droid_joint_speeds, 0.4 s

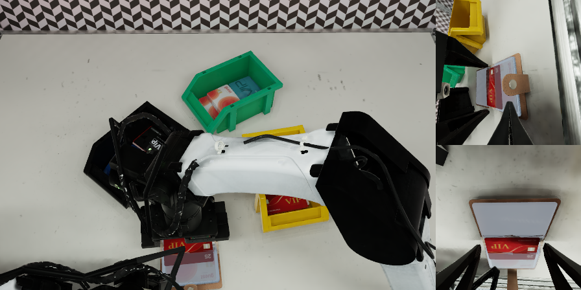R joints 64 119 89 -57 2 60, 171 53 27, 4 1 -100, 10 -100 0, 93. L joints -88 59 6 6 -31 29, 100 82 21, 54 -55 -64, -76 1 -65, 0. Camera -122 -3 715, 58 0 -81, 0 -100 0

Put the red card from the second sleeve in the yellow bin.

[0.00, 0.01, -0.04, 0.05, 0.00, 0.00, 0.00, 0.00, 0.00, 0.00, 0.00, 0.00, 0.00, 1.00]
